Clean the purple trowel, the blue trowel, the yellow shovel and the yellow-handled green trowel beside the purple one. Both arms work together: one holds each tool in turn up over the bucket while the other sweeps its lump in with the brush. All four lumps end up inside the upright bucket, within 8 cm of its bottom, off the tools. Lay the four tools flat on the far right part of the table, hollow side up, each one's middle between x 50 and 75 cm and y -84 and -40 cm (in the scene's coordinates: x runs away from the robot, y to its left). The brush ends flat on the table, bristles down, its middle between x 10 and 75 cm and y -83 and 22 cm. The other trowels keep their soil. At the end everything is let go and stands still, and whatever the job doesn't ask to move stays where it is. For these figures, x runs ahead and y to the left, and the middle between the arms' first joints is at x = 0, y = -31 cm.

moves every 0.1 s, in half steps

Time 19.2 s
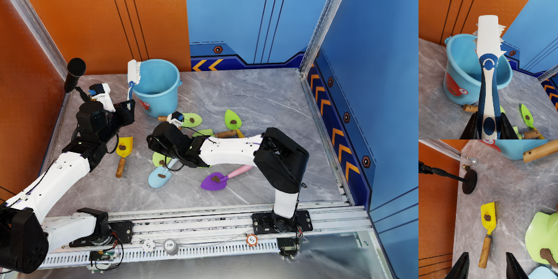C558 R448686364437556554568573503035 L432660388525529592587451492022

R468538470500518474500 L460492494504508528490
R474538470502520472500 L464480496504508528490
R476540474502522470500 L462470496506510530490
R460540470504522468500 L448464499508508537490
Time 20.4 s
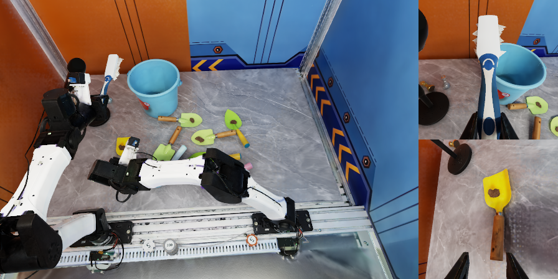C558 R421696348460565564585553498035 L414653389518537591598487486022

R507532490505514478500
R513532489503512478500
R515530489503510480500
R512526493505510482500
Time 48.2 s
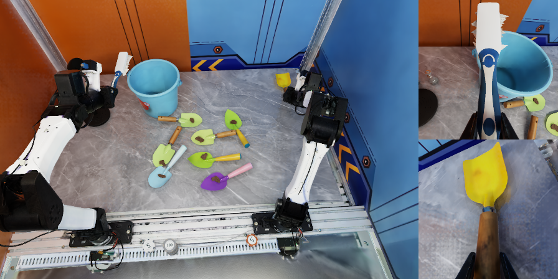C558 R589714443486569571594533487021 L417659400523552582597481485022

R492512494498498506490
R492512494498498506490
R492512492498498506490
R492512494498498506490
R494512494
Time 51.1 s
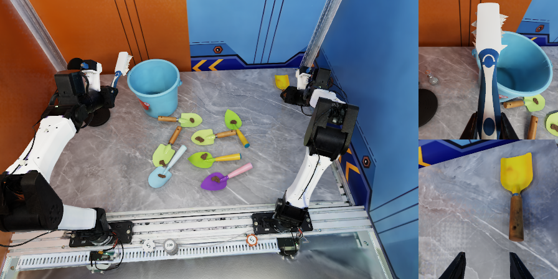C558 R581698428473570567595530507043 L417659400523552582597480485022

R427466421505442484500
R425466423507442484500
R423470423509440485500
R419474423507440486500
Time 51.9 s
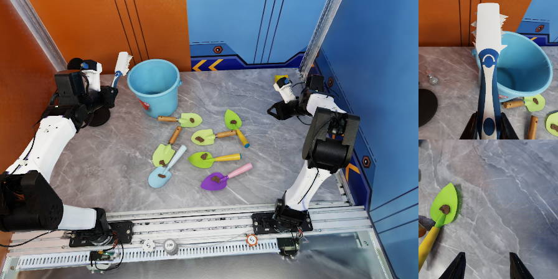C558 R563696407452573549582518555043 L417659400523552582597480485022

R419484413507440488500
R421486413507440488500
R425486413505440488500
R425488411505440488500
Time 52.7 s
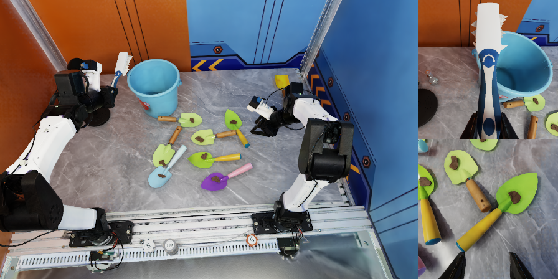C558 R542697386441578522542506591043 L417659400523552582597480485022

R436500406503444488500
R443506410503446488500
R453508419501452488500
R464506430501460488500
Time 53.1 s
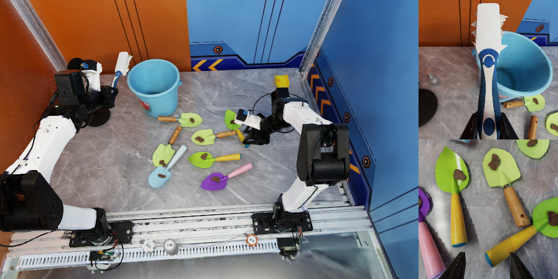C558 R533699376440580509518503598043 L417659400523552582597480485022

R479502449501474490500
R485500453501478490500
R487500457498480492500
R485502457498480492500
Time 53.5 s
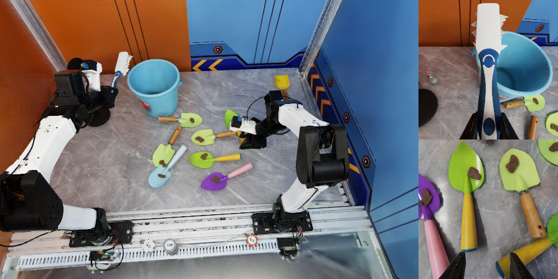C558 R529700372442581504508501600043 L417659400523552582597480485022

R486502459498482492500
R490500461498484492500
R492498465498486494500
R492496465498486494500
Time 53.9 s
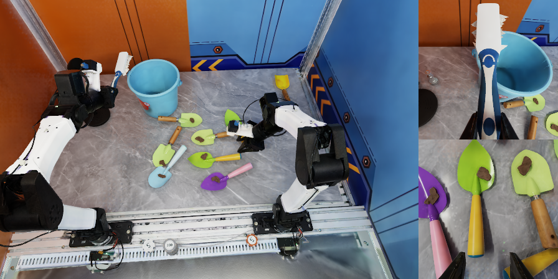C558 R528702369443582500502501600043 L417659400523552582597480485022

R490498465498486494500
R492496467498488494500
R498494474498490494500
R501492478498494496500
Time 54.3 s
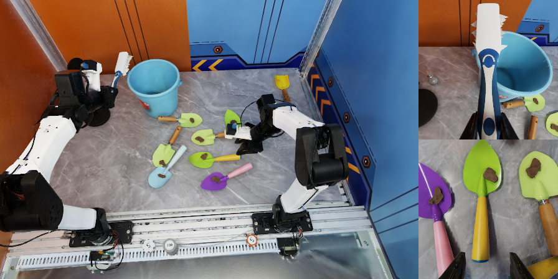C558 R526703367444583498498501600043 L417659400523552582597480485022

R501490480498494496500
R501490480498494496500
R501490480498494496500
R501492482
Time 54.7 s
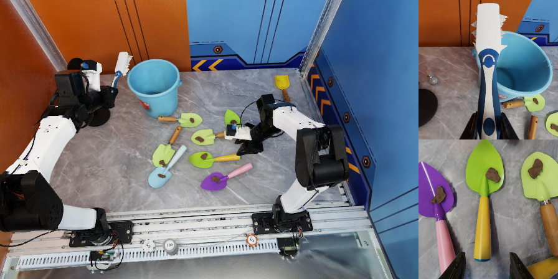C558 R526702366444583497496501600043 L417659400523552582597480485022

R501494486
R502498492
R500500496
hold
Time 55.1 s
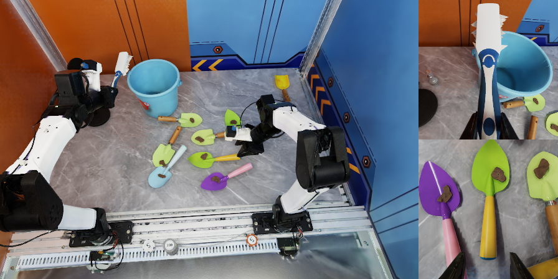C558 R527702365445584496495502600043 L417659400523552582597480485022

hold
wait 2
R490526501
R482548501504500500500
R480562499
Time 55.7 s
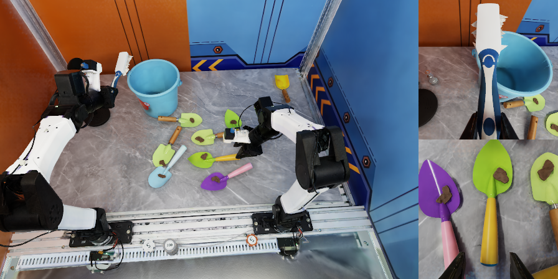C558 R525705363445584495493501600043 L417659400523552582597480485022

R480562505
R483554513502506500500
R483548515502506500500
R487542511
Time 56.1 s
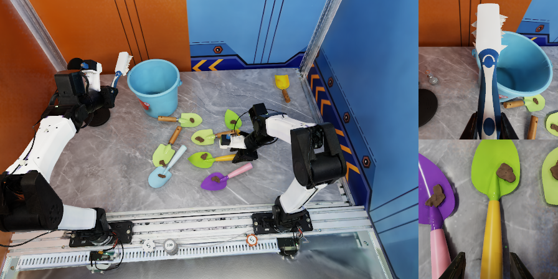C558 R522712363446584496493500600043 L417659400523552582597480485022

R491532509
R494528508
R494528506
R492530502
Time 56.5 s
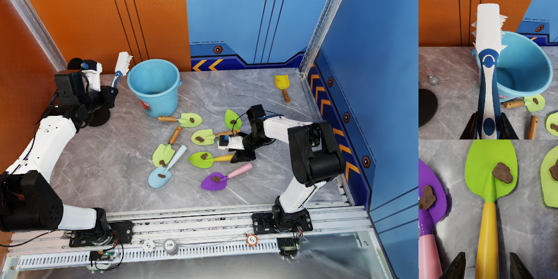C558 R521714364445584498493498600043 L417659400523552582597480485022

R492534500
R492532500
R494528500
R498522500
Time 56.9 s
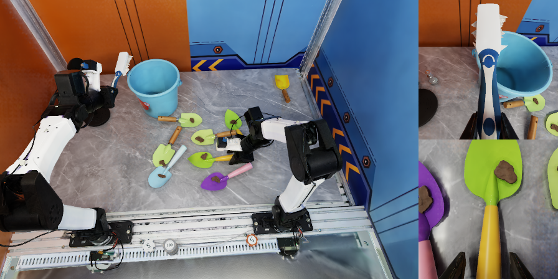C558 R520716364445584497493499600043 L417659400523552582597480485022

R500518500
R500516500
R502518498
R502518498496504498500
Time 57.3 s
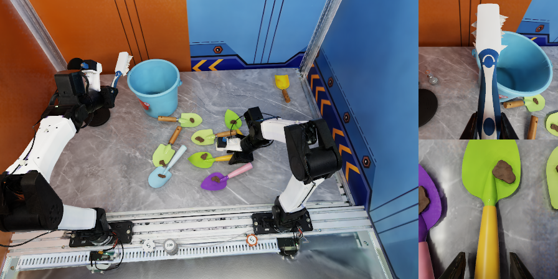C558 R520717364445584498494499600043 L417659400523552582597480485022

R502514496
R500508500
hold
hold
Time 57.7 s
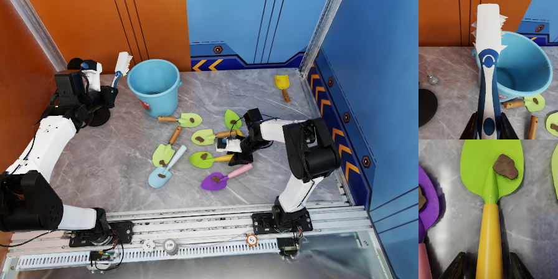C558 R520719364446584498495500600043 L417659400523552582597480485022

hold
hold
hold
R500498500500500500460
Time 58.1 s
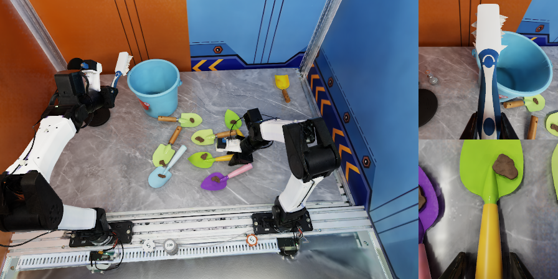C558 R520719364446584498495500600033 L417659400523552582597480485022

R500498500500500500460
R500498500500500500477
R500498500500500502477
R500498500500500502477
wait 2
R502468500
R504438502
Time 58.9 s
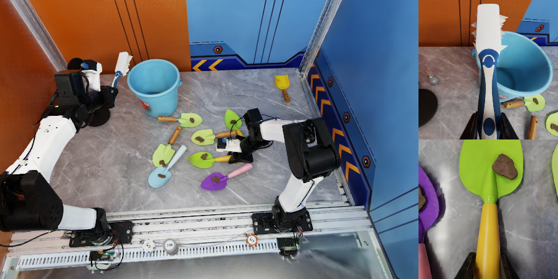C558 R520718363446584497495501600023 L417659400523552582597480485022

R499406516508500498490
R494382534518500499490
R487376551526502496490
R485382557529502492490
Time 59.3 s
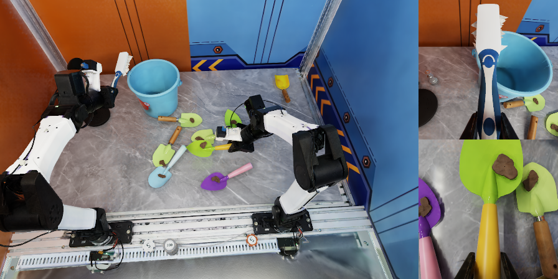C558 R519702370447585505496492600023 L417659400523552582597480485022

R480384567535504488490
R477382577541508488490
R475376587547512489490
R474370593549514491490
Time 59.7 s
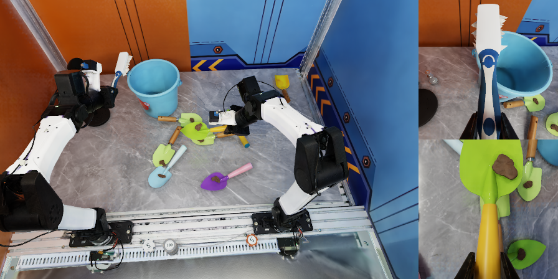C558 R514687381452585521496473596023 L417659400523552582597480485022

R470368598551516491490
R470372602553516493490
R464386606550518495490
R459398614550520495490
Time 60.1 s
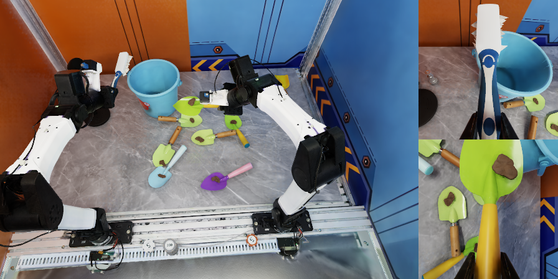C558 R508669395457579543498452588023 L417659400523552582597480485022

R457410612548520499490
R459414608548520503490
R462416602548518505490
R473428579538516506490
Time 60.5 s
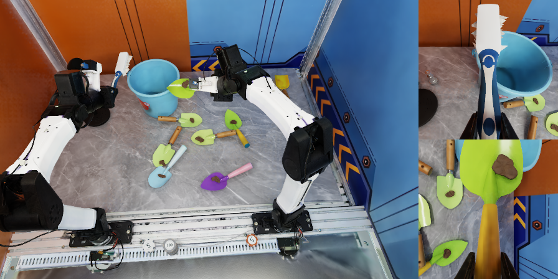C558 R502663408462572558501438579023 L417659400523552582597480485022

R467430580540514508490
R461432584542516509490
R450428597545516511490
R459434580539514510490
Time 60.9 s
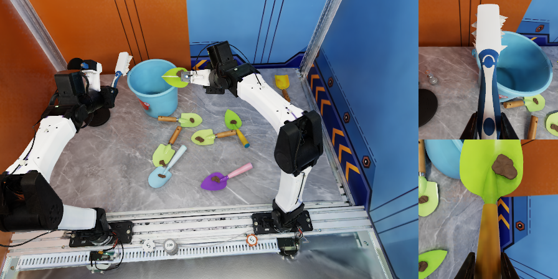C558 R496660417465565567504429571023 L417659400523552582597480485022

R457438580539514512490
R453438581539514514490
R447436583541514515490
R439448578537512514490
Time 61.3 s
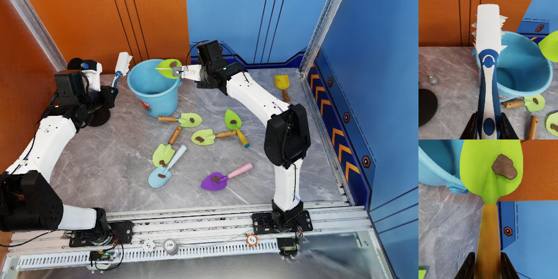C558 R489660426466558574506423563023 L417659400523552582597480485022

R442456569533512514490
R446454563531512514490
R461450550527510516490
R468450538525510514490
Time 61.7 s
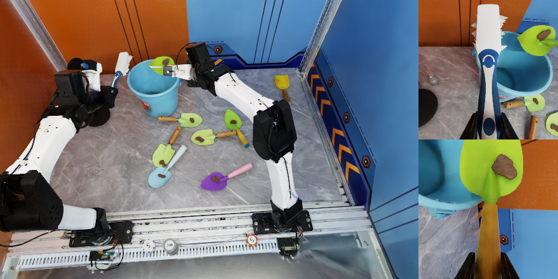C558 R481663432468554578507419559023 L417659400523552582597480485022

R472448532523508515490
R470450530521508513490
R468454528519506513490
R472458526517506513490
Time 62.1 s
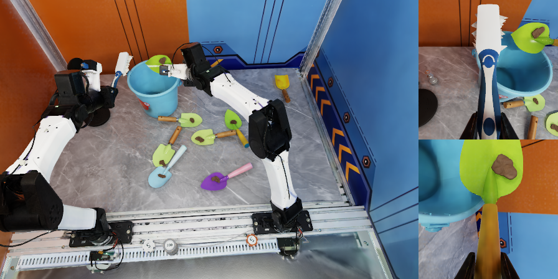C558 R478664434468552579508418557023 L417659400523552582597480485022

R476458525517506513490
R478458525517506513490
R478456525517506513490
R479454523517506513490
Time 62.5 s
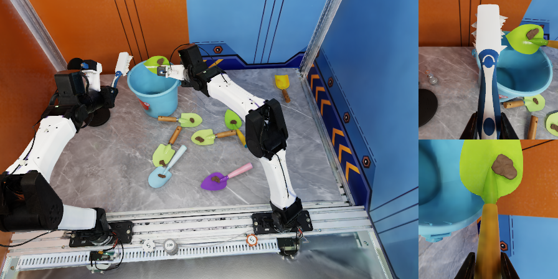C558 R475665435468552579508418557023 L417659400523552582597480485022

R483452521517506513490
R489450519517506513490
R491450519517506513490
R493450520517506513490
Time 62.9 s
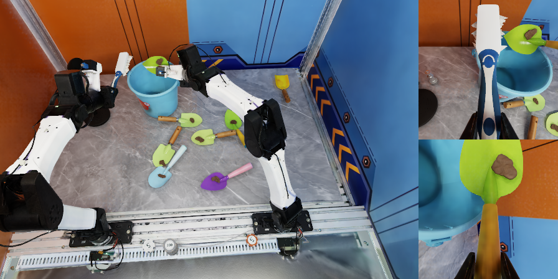C558 R475665435468551580508418556023 L417659400523552582597480485022

R491450519517506513490
R491454517515506513490
R493464514511504509490
R496480508506502506490
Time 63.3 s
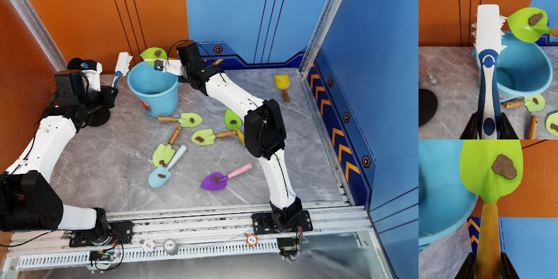C558 R474659437468544584514415551023 L417659400523552582597480485022

R498496504
R500506500
R500508500
R502506498
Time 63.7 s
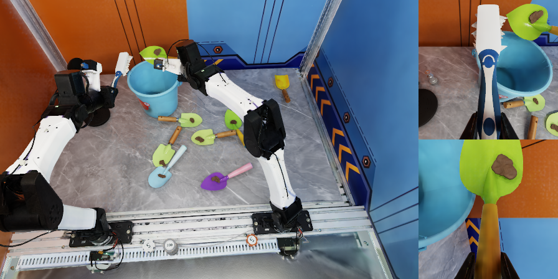C558 R473659438467544584515415550023 L417659400523552582597480485022

hold
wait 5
L523486513503506512490
L547472525507514522490
L545472525507512522490
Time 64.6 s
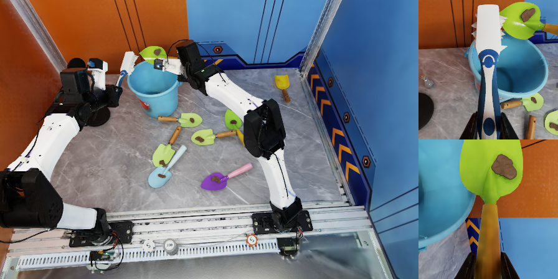C558 R473659438467544584515415550023 L423658402526552582597484480022

L542460531510512527490
L542460531510512533490
L528468528508508529490
L534470526506510528490
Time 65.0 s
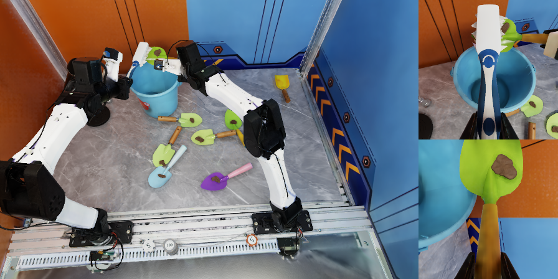C558 R473660437468544584515415551023 L432652407527550582596496471022

L534476526506510530490
L528486530504506526490
R500496500 L521498525503504520490
R500496500 L507514516501500514490
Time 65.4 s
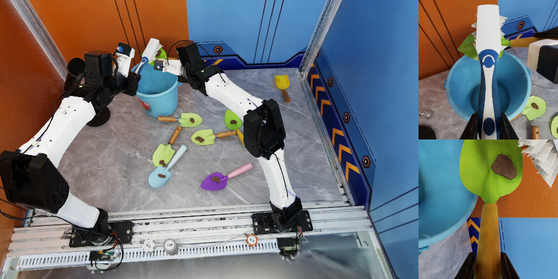C558 R474660437468545584514415551023 L438652410527551582594506466022

R500494500 L499516514501498510490
R500494500 L495516512502498506490
R500494500 L493518512504496504490
R500494500 L493526510
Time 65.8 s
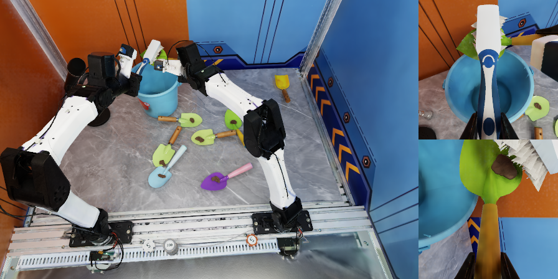C558 R474660437468545583514415551023 L438654411525552582594508466022

R500494500 L495532510
R500494500 L493530510
R500492500 L494530508
R498492502 L492540502
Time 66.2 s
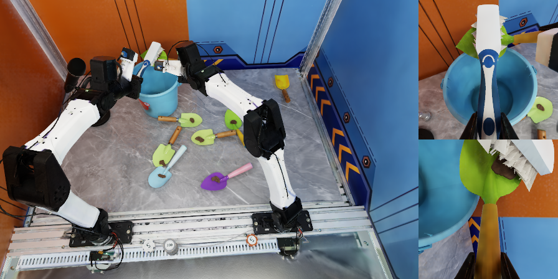C558 R474661437468546583514416552023 L438656412525550583594508466022

R498490502 L490546495
R498488502 L489552485496498506490
R498486504506500502490 L485556477494498506490
R496482504506500504490 L484558469492498506490
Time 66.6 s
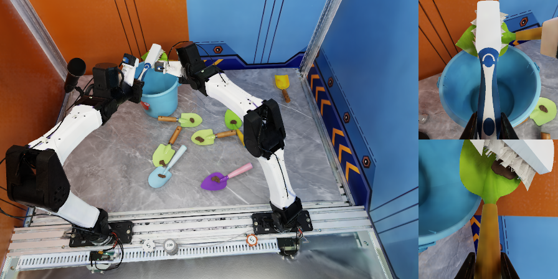C558 R474662437469547583513416553023 L438661412526548584594509467022

R496482506508500504490 L484558465490498505490
R496484506506500504490 L484554463490498505490
R498490502 L482540465496498506490
L478522461
